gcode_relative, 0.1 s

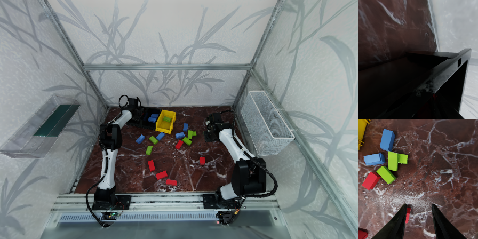R 337 -268 133, 35 5 -93, 13 -99 0, 43. L 635 247 35, 61 -4 -79, 73 -35 59, 42. Camera -119 -69 881, 63 -1 -77, -1 -100 0

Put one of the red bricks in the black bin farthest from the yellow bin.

T2 G91 G1 X0.9 Y0.0 Z4.0 A0.0 B-0.2 C0.1 S42.3
